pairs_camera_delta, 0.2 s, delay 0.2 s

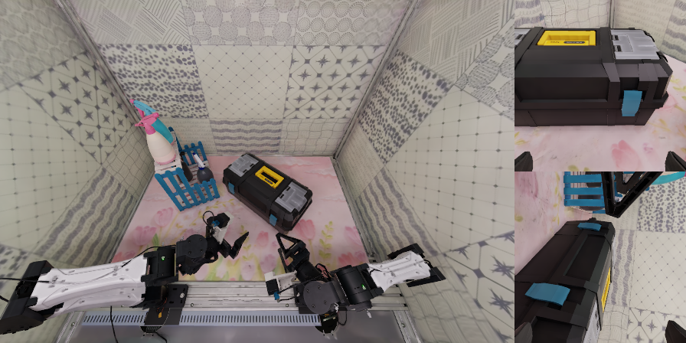R 78 239 548, -58 -45 68, -13 -77 -63, 93. L -75 193 592, 63 -35 69, 74 52 -42, 93. Camera 802, 0 -64 -77

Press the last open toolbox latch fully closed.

done
